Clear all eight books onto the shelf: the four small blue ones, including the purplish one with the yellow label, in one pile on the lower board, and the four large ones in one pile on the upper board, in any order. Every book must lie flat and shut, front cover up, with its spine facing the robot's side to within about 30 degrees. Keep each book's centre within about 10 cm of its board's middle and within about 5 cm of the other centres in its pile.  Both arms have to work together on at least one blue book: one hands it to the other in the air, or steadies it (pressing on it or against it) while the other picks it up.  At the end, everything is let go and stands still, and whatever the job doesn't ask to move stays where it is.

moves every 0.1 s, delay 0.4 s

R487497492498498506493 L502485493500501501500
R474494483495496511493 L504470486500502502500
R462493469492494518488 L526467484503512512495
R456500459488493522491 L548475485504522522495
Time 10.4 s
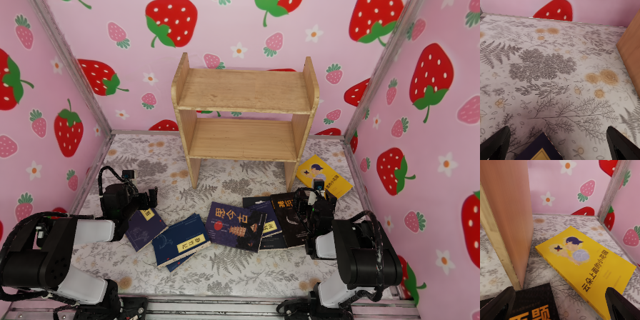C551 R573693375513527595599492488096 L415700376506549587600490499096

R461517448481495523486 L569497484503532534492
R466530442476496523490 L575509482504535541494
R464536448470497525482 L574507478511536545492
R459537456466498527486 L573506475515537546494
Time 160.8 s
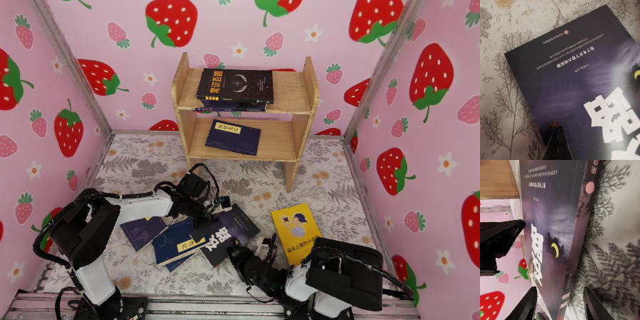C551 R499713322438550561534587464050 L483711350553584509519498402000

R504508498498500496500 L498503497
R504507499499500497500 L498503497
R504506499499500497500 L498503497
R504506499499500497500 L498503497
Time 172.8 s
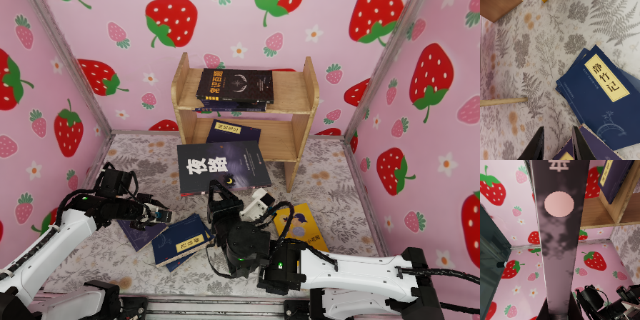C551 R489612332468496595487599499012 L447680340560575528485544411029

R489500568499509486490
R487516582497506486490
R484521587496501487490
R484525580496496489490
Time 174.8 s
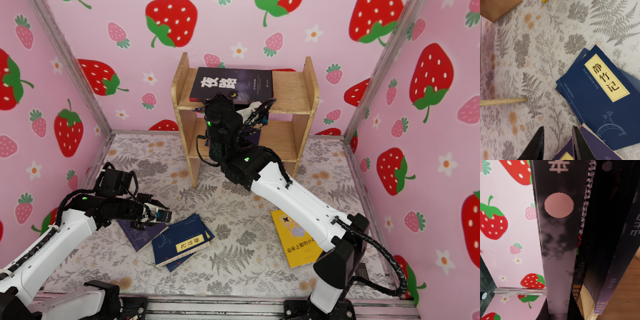C551 R491600387491499600501600501012 L447680340560575528485544411029

R502498500
hold
hold
hold
R503504501
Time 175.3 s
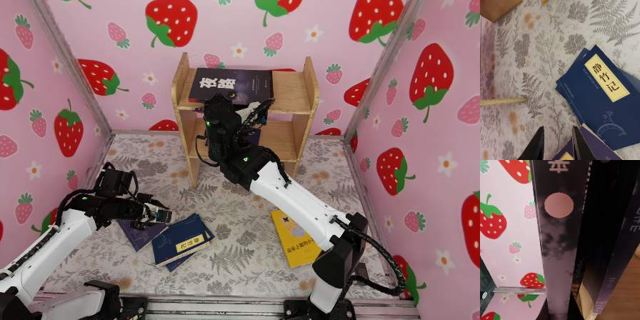C551 R490601387490500600501600501012 L447680340560575528485544411029

R504508503
R503512502
R503515501
R501512499
R502506497
R503504497500499499514
R503504496499499499510
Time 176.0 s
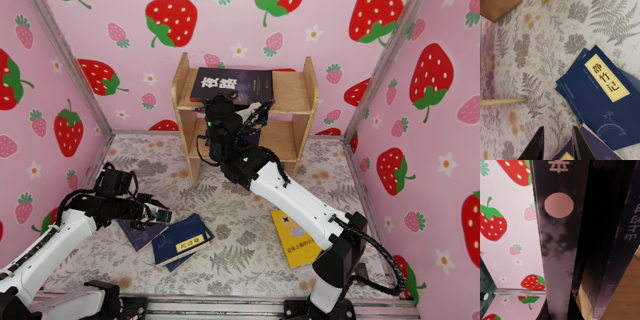C551 R491603388491499600500600501012 L447680340560575528485544411029

R503502496499499499516
R503505496498499497507
R503505496498499497505
R503507497497500496500
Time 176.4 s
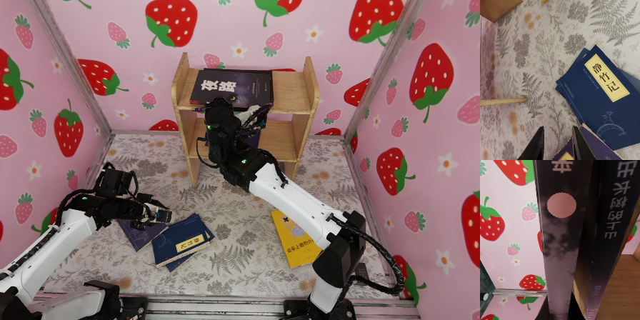C551 R491604389491498600499600502018 L447680340560575528485544411029

R503508497497500496500
R503508497497499496500
R503508497497500496500
R503507497497500497500
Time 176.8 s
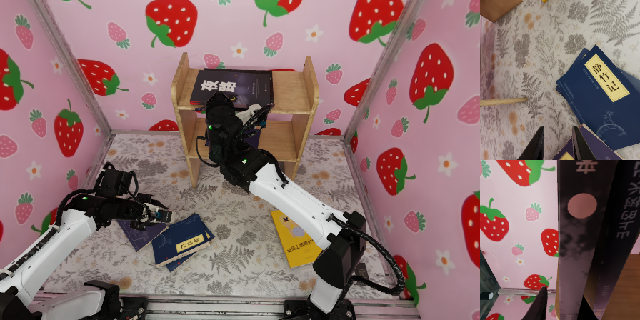C551 R491602389491496600498600503029 L447680340560575528485544411029

R501507499498500497500
R500507500498500498500
R499507501
R498506502
R498506502
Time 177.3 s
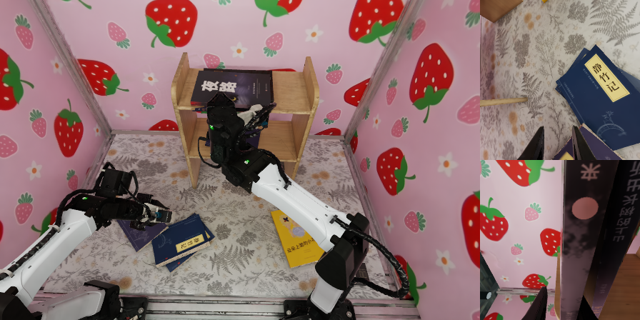C551 R492602387491498600499600502029 L447680340560575528485544411029

R498504502
R498504502
R499503501
R499503501
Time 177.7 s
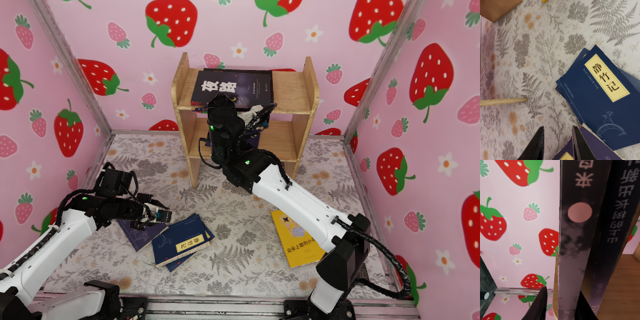C551 R492603387491499600500600501029 L447680340560575528485544411029

R498503501
R499502501
R499501501
R499502501
R499502501
R499502501
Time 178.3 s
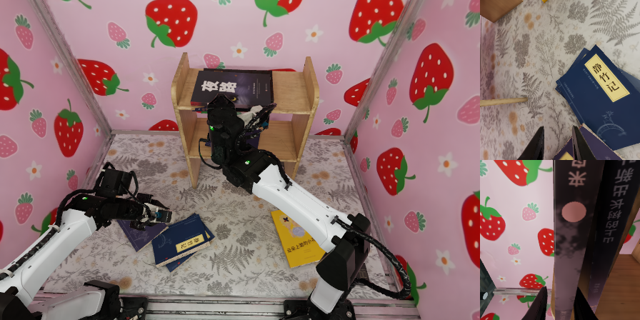C551 R492604387491499600500600501029 L447680340560575528485544411029

R499502501
R499501501
R499501501
R499501501
R499501501
R499501497
R499501493
R499501484
R500500477
R500500470
R501499468
R513492476501504501486
R522490483501508501486
R529490491501510501486
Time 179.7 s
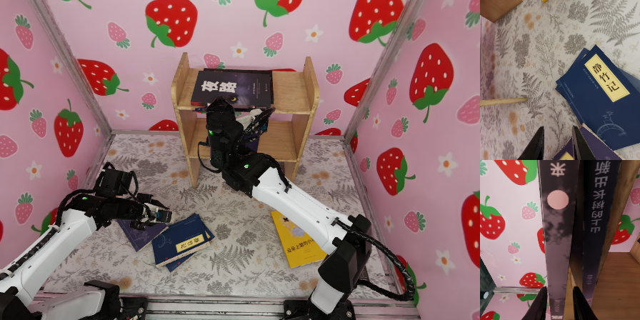C551 R490607384489500599501600500029 L447680340560575528485544411029

R532490493502511501492
R527490494501509501500
R519488493502506502500
R515487494502504502500
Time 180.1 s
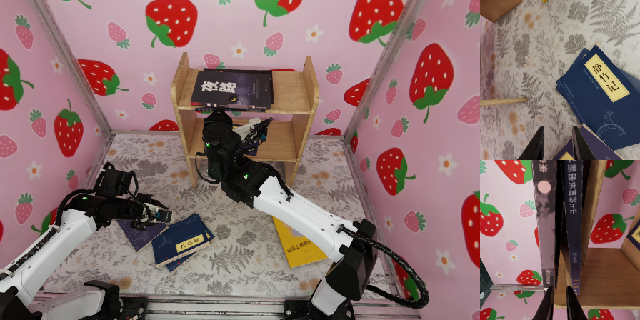C551 R491607379492500600502600500014 L447680340560575528485544411029

R513487494502503502500
R512487494502502502500
R511487494502502502500
R510488495
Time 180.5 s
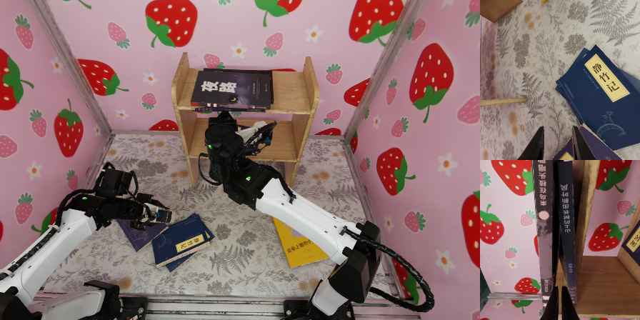C551 R495608379498501600503600499006 L447680340560575528485544411029

R506493497
R502498499
R499502501
R498502501
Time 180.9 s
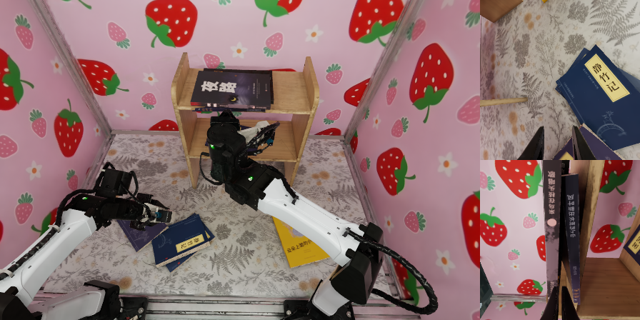C551 R498605377500499600501600501006 L447680340560575528485544411029

R498502501
R498502501
R498502501
R498502501
R498502501
R498502501
R498502501
R499503504
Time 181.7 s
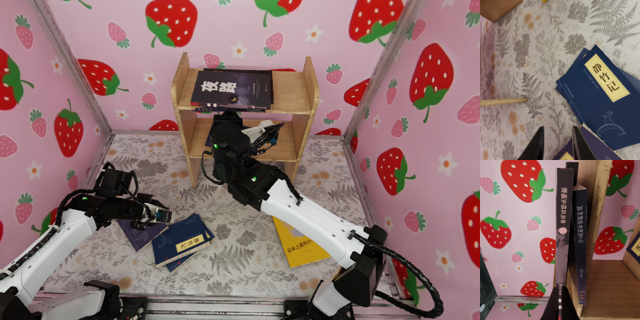C551 R499604377501499600500600501006 L447680340560575528485544411029

R499504507
R498505511
R497505515
R495503517
R495499518
R496494516501498502500
R496495516501498502500
R496496515
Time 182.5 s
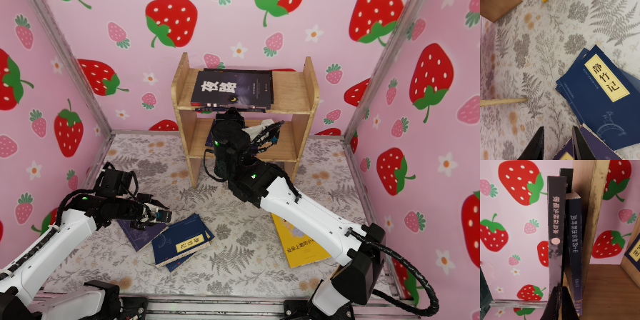C551 R500607381503500600502600500006 L447680340560575528485544411029

R496497513
R496498509
R495499505
R495499503
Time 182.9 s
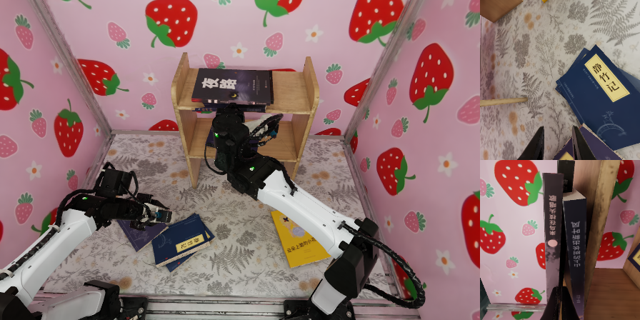C551 R500606385503500600502600500006 L447680340560575528485544411029

R495499503
R496499503
R496499503
R496499502
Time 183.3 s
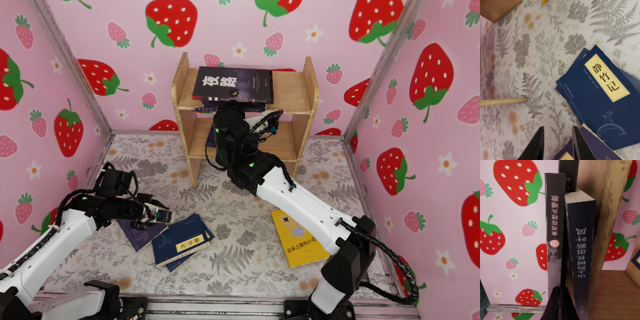C551 R500606387503500600502600500006 L447680340560575528485544411029

R497500501
hold
hold
hold
hold
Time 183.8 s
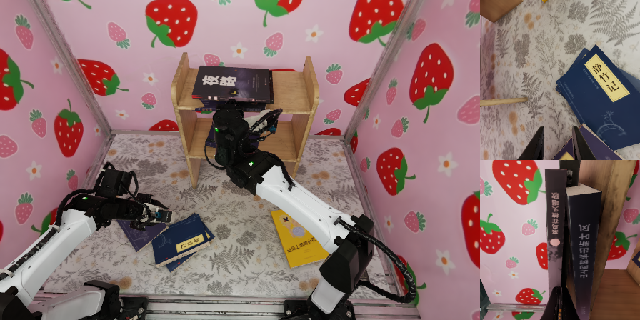C551 R499606388502499600501600501006 L447680340560575528485544411029

hold
R500498495
R500497490
R500496478
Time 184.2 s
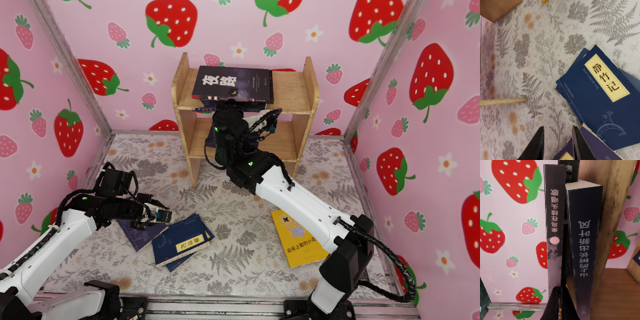C551 R499606388501499600501600501006 L447680340560575528485544411029

R501496467
R499500458499500496500
R501502456498501493500
R517518470493501480500
R532537483488500467500
R546556489482498457500
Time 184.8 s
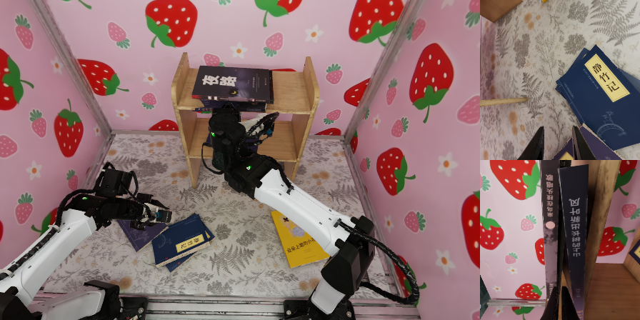C551 R496607384499500600502600500006 L447680340560575528485544411029

R552564491479496453500
R553568484476492453500
R553572478473489454500
R555575474470487456500
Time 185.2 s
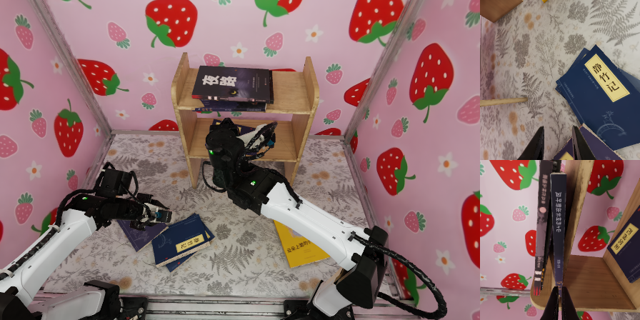C551 R499613375497508600519598492006 L447680340560575528485544411029

R558576472468486457500
R564578478466485461500 L512501510504505502500
R568579484463484464500 L524502520508509504500
R569577482462482471500 L541502532513513505500
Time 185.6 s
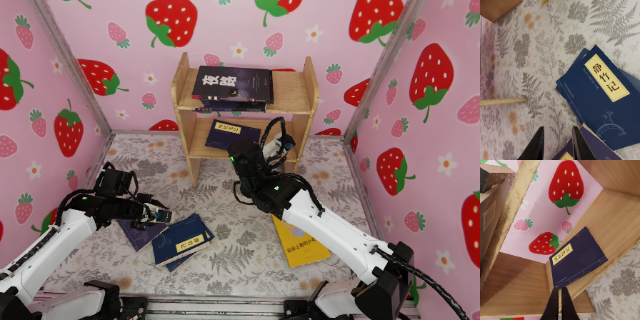C551 R516633372502533594558576472006 L447680340560575528485544411029

R565575477461479478500 L551499541518514505500
R557571466461477486500 L560497542522513504507
R551566459462476493500 L565497541524513503506
R541559451466475501500 L572498535524512502505
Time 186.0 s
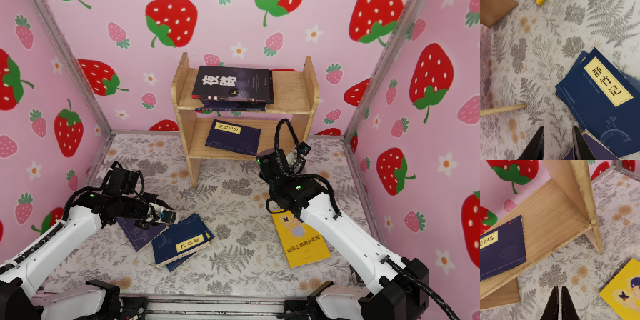C551 R539656369512562578582538457006 L452682342560576524479544413029

R534556446468474508500 L576498532524512500500
R523549442473475515500 L581499523524511498500
R514541441477476520500 L583499517524511496500
R503533452482476528500 L586500506524510494505
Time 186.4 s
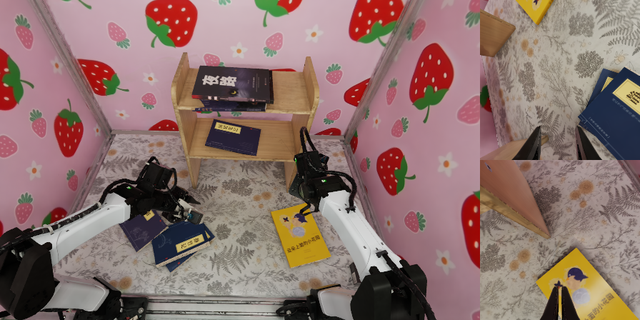C551 R562677361513585550590511458006 L472685349561576523460555426035

R496527464485477535500 L588500500523510493505
R494521486492480544500 L588501490523509491505
R495512503498484551500 L587500484522509490500
R499505516507490548494 L576502481519507489500
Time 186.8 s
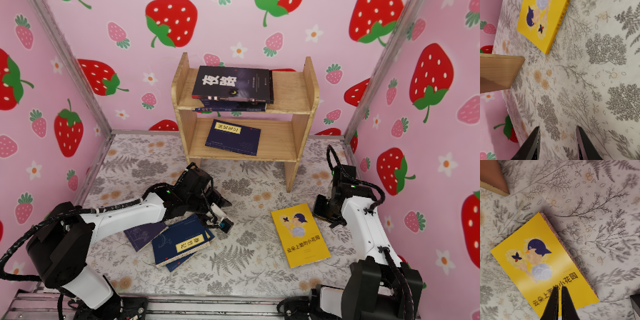C551 R576692346494596526593514467006 L497690351565572525448566445037

R501502518513495544494 L566503482517505489500
R495505510513498533500 L545507491513501490500
R492509506511499525500 L530512498510499491500
R488511501508499516500 L517513505507497492500
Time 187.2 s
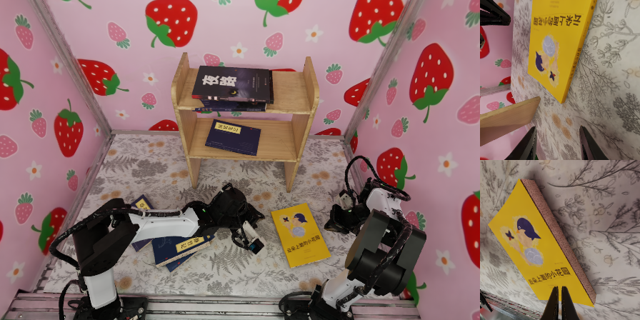C551 R581703343453588512583548472003 L524697342572565525444575466043

R488514500505498510500 L510515508506497493500
R489514499504499506500 L505516508504497495500
R489516497502499505500 L502518506503497497500
R490514496501499505500 L501517505502497497500
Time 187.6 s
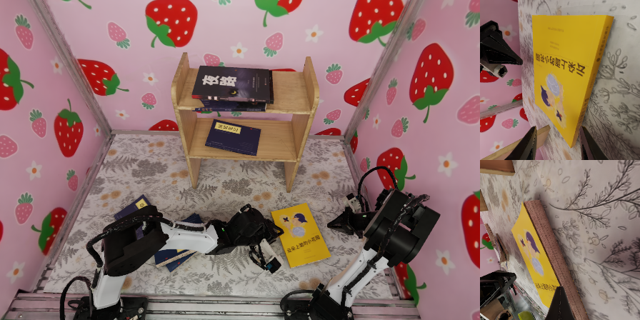C551 R584709347430569520565573478000 L538703335577558526446581477043

R490512496500499505500 L500515504502498498500
R490509495500499505500 L500513504502498498500
R489507494500499505500 L500512504502498498500
R489504494499499505500 L499510503502498498500
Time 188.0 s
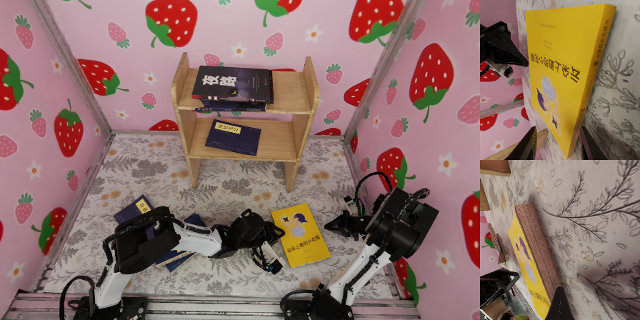C551 R584715348428566522563575481000 L539708336579555528449583479043

R489502494499499505500 L498509503
R490501493499499505500 L498507503
R490501493498499504500 L499505503
R490501493498499504500 L498506503
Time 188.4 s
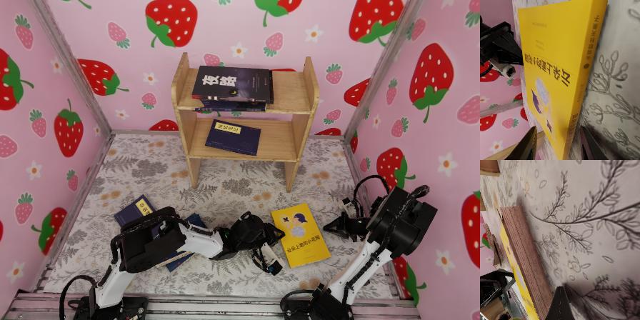C551 R584718348428565523563576482000 L540712336579554528450584480043

R490501492498499504500 L498506503
R491501492498499504500 L498506503
R491501493498499504500 L499504502
R493501494498499503500 L499502501
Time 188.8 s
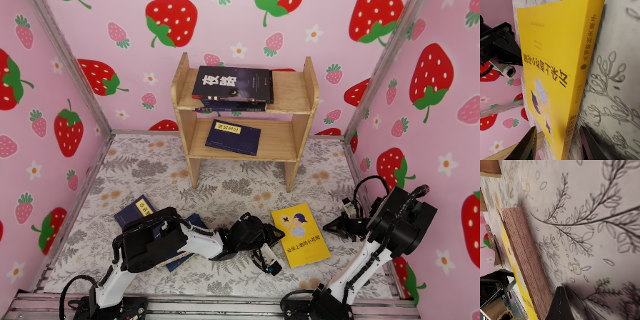C551 R584718349428565523563576482000 L540712336580553529451585480043

R496501494 L499502500
R497501495 L499502500
R499501496 L499502499
R499501497
